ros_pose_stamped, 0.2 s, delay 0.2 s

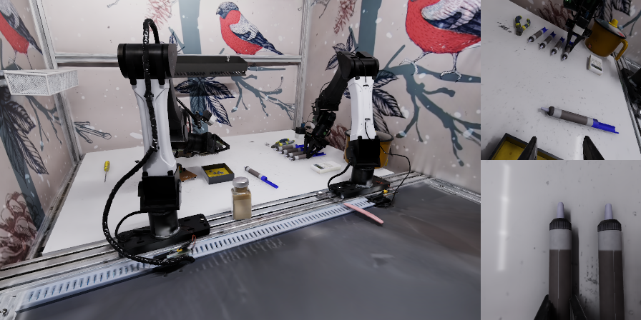R 301 -327 17, -1 51 -86, 100 1 0, 18. L 275 63 109, 12 -94 -32, -89 -24 38, 40. Camera -511 336 390, 85 -37 -37, -40 -92 0
right_pose: {position: {x: 0.3013, y: -0.3269, z: 0.0167}, orientation: {x: -0.679, y: -0.685, z: -0.185, w: 0.189}}
right_gripper: {position: 0.0177}
left_pose: {position: {x: 0.2752, y: 0.0630, z: 0.1092}, orientation: {x: 0.705, y: -0.401, z: 0.351, w: 0.468}}
left_gripper: {position: 0.0399}

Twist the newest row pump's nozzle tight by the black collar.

right_pose: {position: {x: 0.3015, y: -0.3270, z: 0.0168}, orientation: {x: -0.679, y: -0.685, z: -0.185, w: 0.189}}
right_gripper: {position: 0.0303}
left_pose: {position: {x: 0.2753, y: 0.0630, z: 0.1090}, orientation: {x: 0.705, y: -0.401, z: 0.351, w: 0.468}}
left_gripper: {position: 0.0401}
